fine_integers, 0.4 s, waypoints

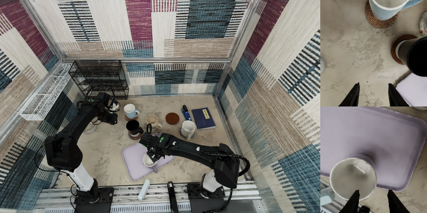R 179 -35 127, 22 15 -96, 64 -77 2, 43. L 387 237 167, 24 -9 -97, -32 -95 0, 43. Camera -103 -59 901, 63 -1 -78, -4 -100 -1
17911,-3504,12750,-28687,-10345,-3940,4325,38655,23747,16650,30308,-4904,3942,4307

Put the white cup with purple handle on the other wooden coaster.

18726,-2712,7813,-28623,-10458,-3800,4398,38656,23755,16650,30313,-4904,3942,4416
